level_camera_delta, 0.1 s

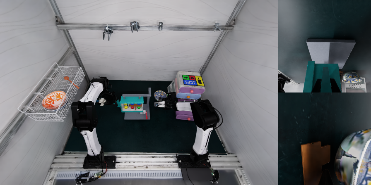R 222 844 584, -29 75 60, -6 -64 77, 0. L -167 721 487, 42 91 -1, -1 2 100, 10. Camera 865, 1 76 64, 100 -1 0

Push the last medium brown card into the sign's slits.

R501506507499500500501 L500500500500500500490
